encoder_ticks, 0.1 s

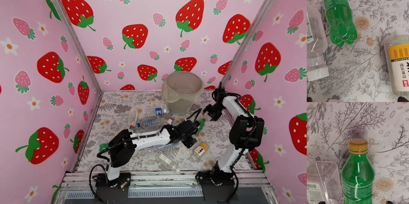R joints -7 106 88 -67 -9 37, 364 -327 122, 10 14 -98, -69 -71 -17, 60. L joints -67 110 85 -25 -5 -7, 213 -157 141, 33 -55 -77, -85 -52 1, 84. Camera -118 62 883, 64 0 -77, -1 -100 -1
1970,3259,3047,1289,1950,2467,60,1284,3304,3015,1759,1993,1971,84

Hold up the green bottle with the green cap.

1969,3267,3060,1288,1955,2457,60,1281,3289,3018,1769,1984,1959,85
